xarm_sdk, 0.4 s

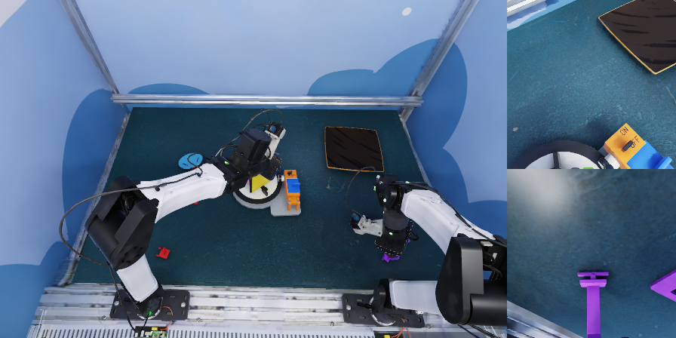R 149 -354 64, -18 -28 -94, 84 -55 0, 27. L 385 -21 179, 68 -48 -56, -59 -81 -1, 10. Camera -123 27 847, 57 2 -82, 2 -100 0
right.set_servo_cartesian([149.0, -353.7, 64.0, -179.8, 19.3, 57.0])
right.set_gripper_position(241)
left.set_servo_cartesian([385.3, -20.9, 179.2, -178.6, -56.0, -37.0])
left.set_gripper_position(95)

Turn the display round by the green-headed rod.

right.set_servo_cartesian([148.9, -353.7, 64.1, -179.8, 19.4, 57.0])
right.set_gripper_position(247)
left.set_servo_cartesian([381.1, -21.3, 177.3, -179.3, -54.9, -36.6])
left.set_gripper_position(78)
